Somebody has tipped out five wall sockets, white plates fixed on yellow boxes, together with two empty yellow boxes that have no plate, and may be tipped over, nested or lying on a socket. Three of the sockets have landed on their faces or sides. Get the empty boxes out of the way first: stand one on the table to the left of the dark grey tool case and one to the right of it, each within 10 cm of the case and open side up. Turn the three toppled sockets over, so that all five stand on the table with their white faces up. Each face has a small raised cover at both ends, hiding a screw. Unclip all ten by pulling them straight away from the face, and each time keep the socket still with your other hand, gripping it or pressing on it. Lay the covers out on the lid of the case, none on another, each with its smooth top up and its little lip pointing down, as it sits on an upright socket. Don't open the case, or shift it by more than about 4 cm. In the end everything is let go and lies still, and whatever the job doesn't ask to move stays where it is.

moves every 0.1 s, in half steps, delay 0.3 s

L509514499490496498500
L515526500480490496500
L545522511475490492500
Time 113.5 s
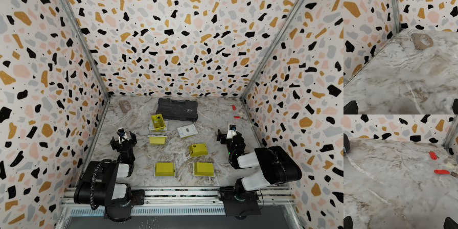C552 R596698373503530595600491499095 L431691358454523585589510545096

L569504527477492489500
L591496538477494487500
L596502535473494487500
L604506536468496488500
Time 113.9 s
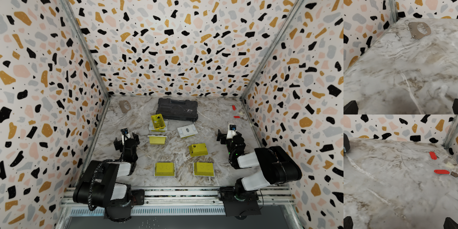C552 R596698373503530595600491499095 L437695359455533583589513543096

L608510536466498489500
L617504537466500487500
L622502539469504486500
L606498535473502487500
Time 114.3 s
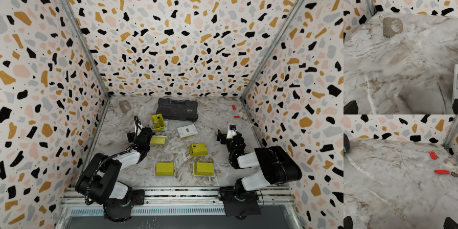C552 R596698373503530595600491499095 L457692369463544581592509538096

L593498532478502489500
L563492525486500492500
L543486521495498496500
L520488510
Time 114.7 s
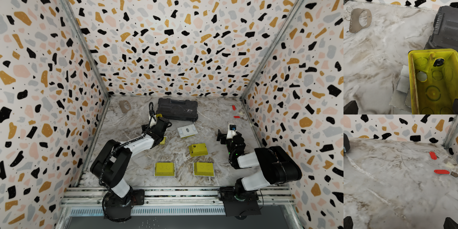C552 R596698373503530595600491499095 L477690379471556577595505532096

L509492504
L504496500
L504496500
L504494501
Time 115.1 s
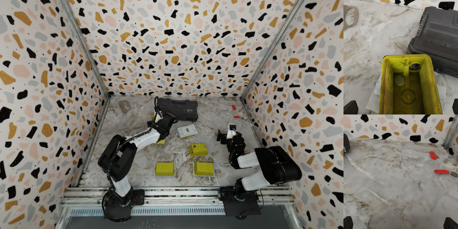C552 R596698373503530595600491499095 L484688382473559576595503532096

L502494501
L499494502
L496496500
L496498500
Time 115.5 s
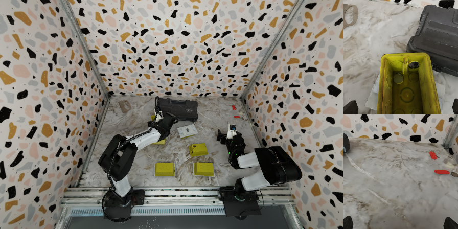C552 R596698373503530595600491499095 L485688382473560575595503532096

hold
hold
hold
hold
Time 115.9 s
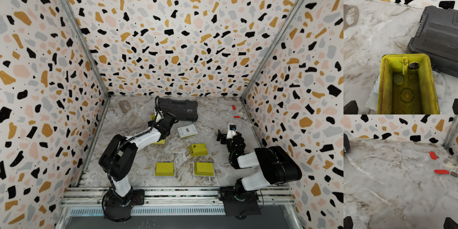C552 R596698373503530595600491499095 L485688382472560575595503532096

hold
L498516493482502497500
L498534484464504492500
L501534496454504486500
L502532505450502480500
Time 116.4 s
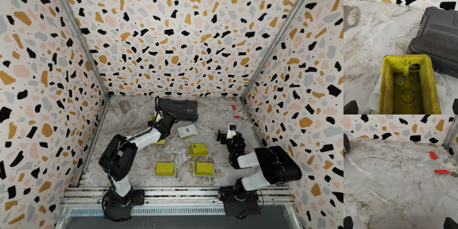C552 R596698373503530595600491499095 L484688382472560575594504533096

L500538522467500481500
L501546526482500485500
L496562509488502491500
L494562504491502494500
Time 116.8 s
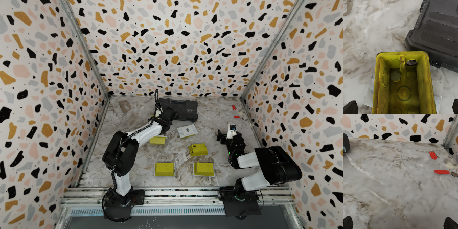C552 R596698373503530595600491499095 L486689385475571565595504532096

L496540500493502495500
L497524497493502497500
L499514497495504496500
L499510497495504496500
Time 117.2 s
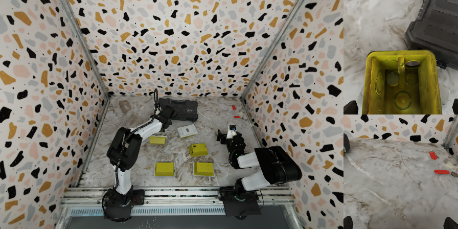C552 R596698373503530595600491499095 L485696387476576561594503533096

L499510497495502496494
L499510497495502496494
L499510497495502496488
L499510497495502496488
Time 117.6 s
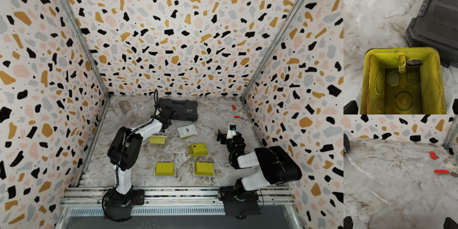C552 R596698373503530595600491499095 L485697387476576560594504533094

L499510497497502497488
L499508497496502499488
L499506497498502499488
L499506497498502499488
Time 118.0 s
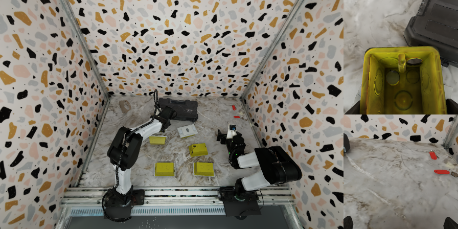C552 R596698373503530595600491499095 L485697387477577560595503532079

L499506497498502499494
L499506497498502499494
L499506497498500499494
L499506497498500499504
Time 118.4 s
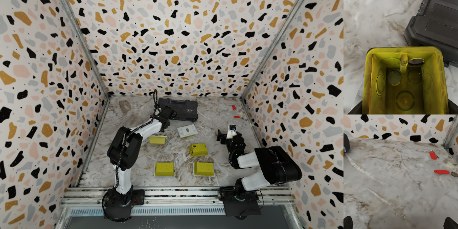C552 R596698373503530595600491499095 L485697387478577560595503532076

L500506496
L499506497
L499506497
L499506497
L499506497
L499506497
L497484490493506502500
L496464483490510505500
L492426499490524505500
L488390515492538503500
L482378551504546500500
L481380581517552496500
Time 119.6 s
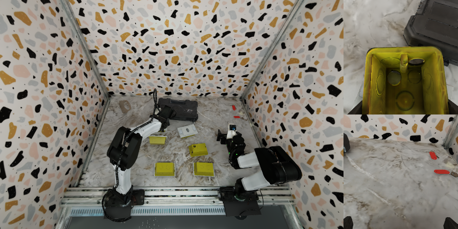C552 R596698373503530595600491499095 L485697387479579558596504529076

L468420597518558498500
L458454608517562500500
L449482624517562500500
L446502631516562502500
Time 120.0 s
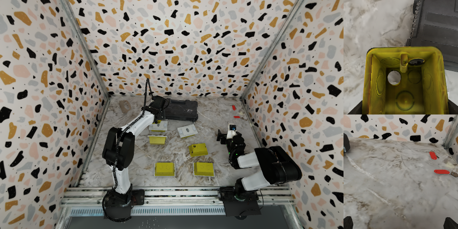C552 R596698373503530595600491499095 L479686394491581558599503512075

L457524621518558503500
L466534609523554502500
L480542584521544502500
L489544573521532502500
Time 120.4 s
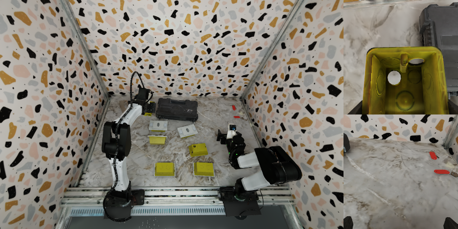C552 R596698373503530595600491499095 L465689411506580559599502488075

L499536551519520501500
L507530537517510500500
L511518526514506501500
L509522514508504501500
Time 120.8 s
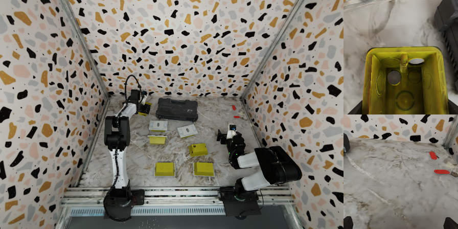C552 R596698373503530595600491499095 L458704419516580557596501472076

L510512513506502500500
L509502514508502501500
L509500510506502500520
L509500510506502500520
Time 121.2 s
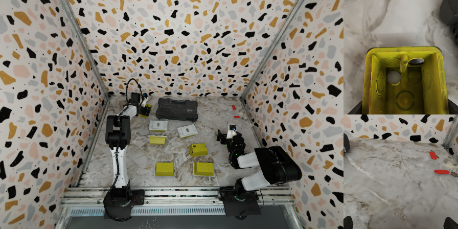C552 R596698373503530595600491499095 L458710421517579559595502469076

L509498510504502500513
L508494512506502500500
L508490512506502500500
L506488511
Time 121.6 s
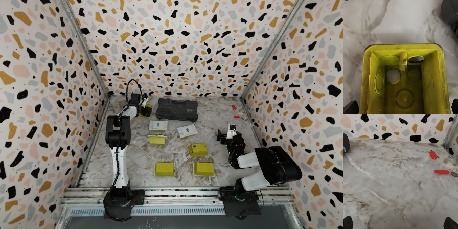C552 R596698373503530595600491499095 L458711421517579559595502469094

L503490510
L502492505
L502470494498500499500
L500446485494500500500
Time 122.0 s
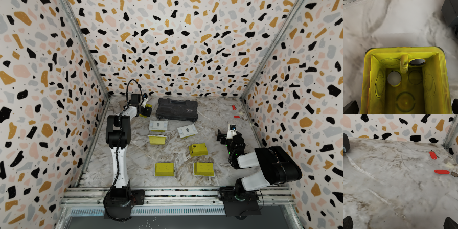C552 R596698373503530595600491499095 L458711422517578560595503469094

L504418480496502500500
L508390480500504500500
L531390469509512499500
L555398464513520499500
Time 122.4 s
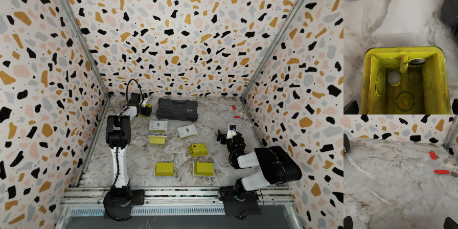C552 R596698373503530595600491499095 L458710421517579559595502469094

L592426435513534499500
L619456411509542499500
L633474391504548500494
L636470390506548500494
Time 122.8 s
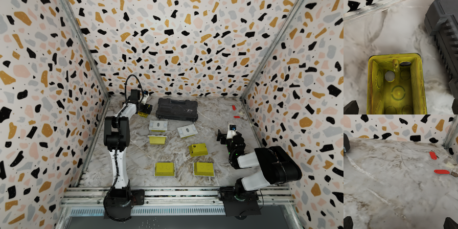C552 R596698373503530595600491499095 L462699418520577560593503464094

L633462391509548499492
L629460390510546497495
L627464389508546497500
L628470387505546498500
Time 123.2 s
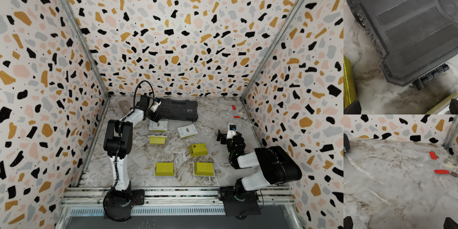C552 R596698372503530595600491499095 L482700401534579551582503443088

L626472386505546498500
L625474384503546497500
L620478380501546498500
L618480379501546498500
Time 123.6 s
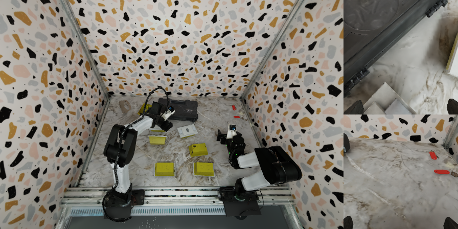C552 R596698372503530595600491499095 L504699383546578542565503424085

L617486378498546499500
L613490377495544502500
L599490390495540502500
L588488408495534502500
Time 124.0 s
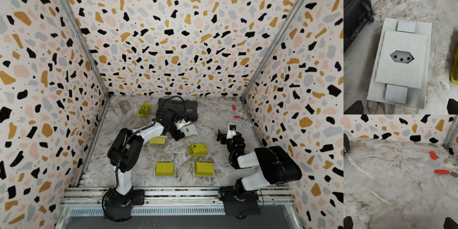C552 R596698372503530595600491499095 L525699365555578529543504410085

L563494439497524501500
L542502458497516501500
L518504477497508501500
L506500490
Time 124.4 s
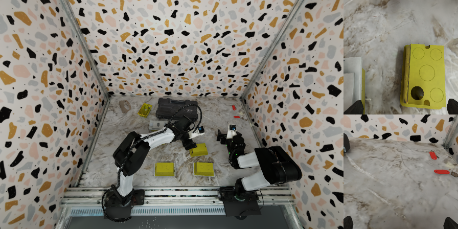C552 R596698372503530595600491499095 L543697348561578517522504403085

L504494495
L504492495
L504492495
L504492495
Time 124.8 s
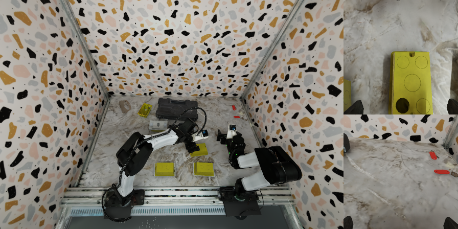C552 R596698372503530595600491499095 L546698345561578514518504402085

L502494494
L502496494
L500498494
L500498496
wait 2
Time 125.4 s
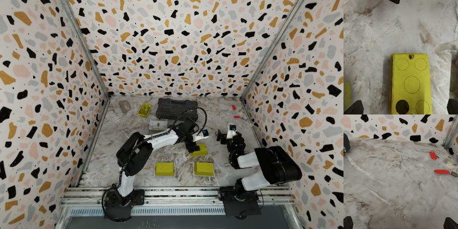C552 R596698372503530595600491499095 L546698345562577514517503402085

hold
hold
hold
hold
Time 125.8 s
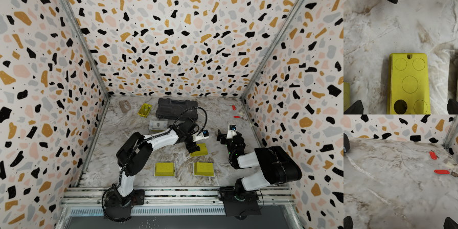C552 R596698372503530595600491499095 L546698344561578513517503401085

L513512501504502495500
L527524502507504492500
L533548502507504492500
L530574501505502498500
L513584499501500503500
L503578499500498506500
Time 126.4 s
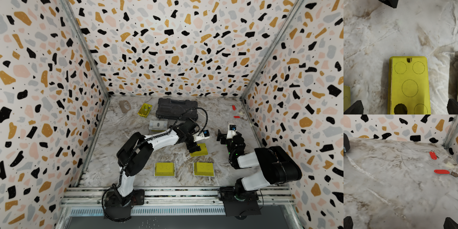C552 R596698372503530595600491499095 L548698345563576514516504401085

L498548499499498504500
L498526499497498503500
L496516499
L496516499
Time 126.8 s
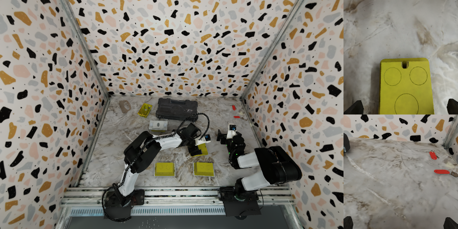C552 R596698372503530595600491499095 L551708343562577511514504401085

L496516499499498502494
L496516499499498502494
L496516499499498502488
L496516499499498502488
L496516499499498502488
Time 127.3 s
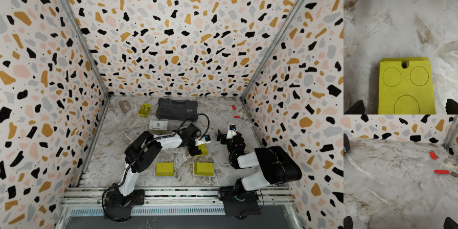C552 R596698372503530595600491499095 L551709343562577511514503401081

L496514499499498502488
L496512499499498502488
L497506501500498500488
L497504501500498500488
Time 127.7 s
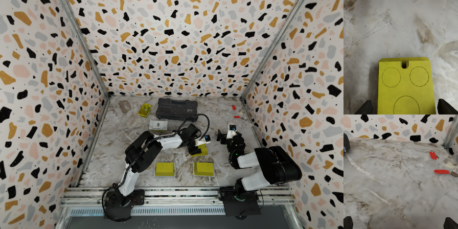C552 R596698372503530595600491499095 L551709343562578511513503401063

L497504501499500502494
L497504501499500502494
L496504500499500502494
L496504500499500502504
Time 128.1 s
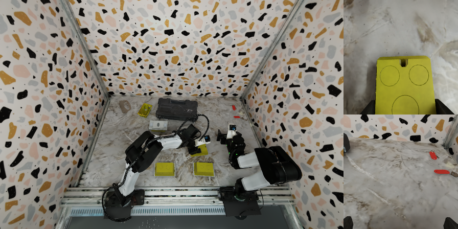C552 R596698372503530595600491499095 L552710343562577511514503401057

L496504500
L498504499
L496504500
L498504499
L498504499
L497504501
L498504499
L498502499
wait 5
L497502501
hold
hold
hold
hold
R508502501496494500500 L497478492494500500500
R516502502493486502500 L496454483487500499500
R535498499490490509500 L491424490474492485500
R541488499492492516500 L489392500463484468500
R511484498490496531500 L480364522450472446500
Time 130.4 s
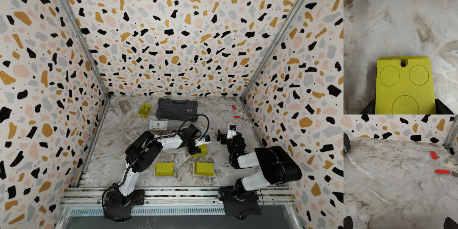C552 R597698372502531595600492500095 L551710343562578511514502401057

R484486498490498543500 L475340546447462428500
R436480492490502565500 L468336554443458420500
R407476490489504582500 L468340554442458417500
R373460489492502598500 L469344552444462418500
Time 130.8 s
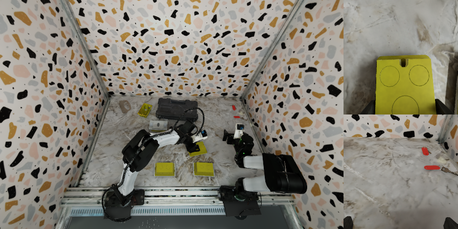C552 R605696371501534594600500499095 L547704345566575503525481405057

R366448492493502607500 L467344551447462417500
R356436495495500612500 L461346549450464418500
R354426501500498616500 L458346548453464422500
R354418501499496618500 L456354545458466426500
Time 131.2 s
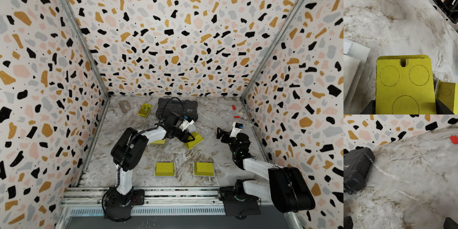C552 R587691370483533593593536504095 L537693356584554504541443429057

R354410501502496621500 L453360542462468427500
R354406499503494619500 L448370544465464430500
R355404497503492617500 L445380547466460433500
R374416498501494601500 L449394542472464440500
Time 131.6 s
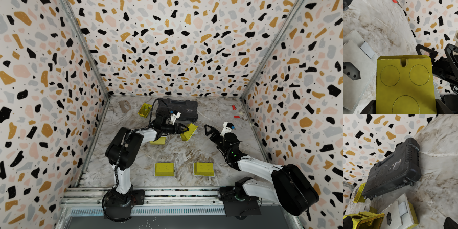C552 R561685367462523590563577506095 L528685366593533515536414465057

R389422497502494589500 L453410537475468447500
R420442496502496561500 L467428519487480461500
R441464496500494539500 L478446506496490473500
R470472499501498524500 L490450498507498481500
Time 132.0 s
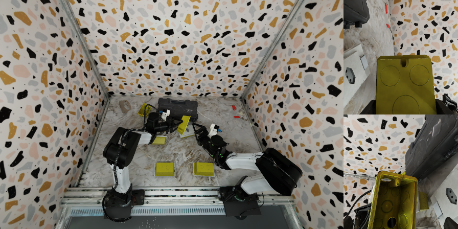C552 R537680364448508585521598504095 L519678373594515531518402496057

R485474505502500516500 L493452497514500486500
R491474505504502512500 L495452496517500489500
R493476506505502509500 L493452495519500490500
R493476506505502509500 L493454495519500490500
